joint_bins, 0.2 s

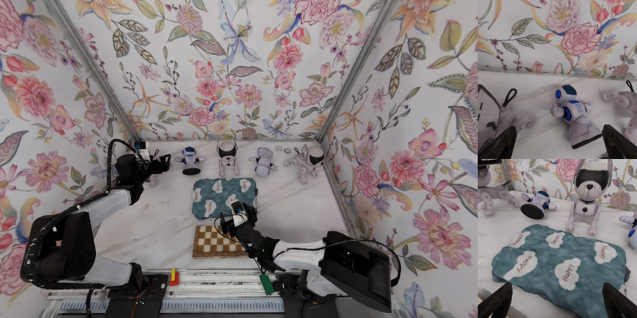R joints 63 83 21 41 36 12, 244 -35 116, 87 41 -29, 43 -90 1, 96. L joints 5 90 47 23 13 -8, 465 303 189, 94 -15 -32, -9 -97 21, 90. Camera -52 -59 796, 64 0 -77, 0 -100 0

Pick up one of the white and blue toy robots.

128 128 128 128 128 128 255 108 157 181 82 100 127 239
